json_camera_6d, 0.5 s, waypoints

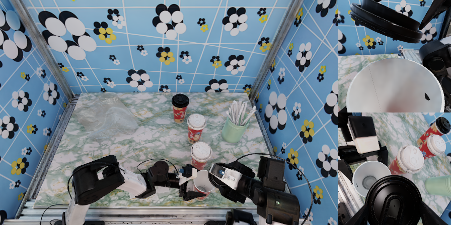R 192 224 664, -40 2 92, 47 -86 22, 72. L 132 285 753, 99 12 -2, -11 76 -65, 79. Camera 885, 0 -64 -77
{"right": {"position": [0.192, 0.224, 0.664], "rotation": [-0.790, -0.515, -0.332, 0.466, -0.857, 0.221], "gripper": 0.072}, "left": {"position": [0.132, 0.285, 0.753], "rotation": [0.058, -0.643, -0.764, -0.106, 0.757, -0.645], "gripper": 0.079}}

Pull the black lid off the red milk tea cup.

{"right": {"position": [0.261, 0.184, 0.714], "rotation": [-0.690, -0.682, -0.242, 0.659, -0.730, 0.180], "gripper": 0.068}, "left": {"position": [0.121, 0.283, 0.754], "rotation": [0.067, -0.646, -0.761, -0.090, 0.755, -0.649], "gripper": 0.091}}
